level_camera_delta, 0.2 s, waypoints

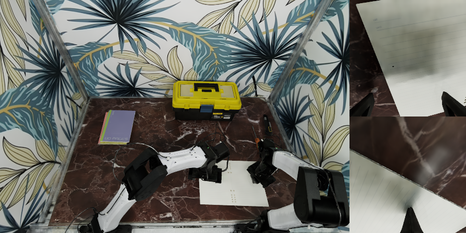R 376 882 327, 0 100 -2, 49 -1 -87, 0. L 147 869 331, 15 99 -2, 97 -15 -18, 94. Camera 897, 1 78 62, 100 -1 0

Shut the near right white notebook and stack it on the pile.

R497516493501498501500 L499511497497499500501
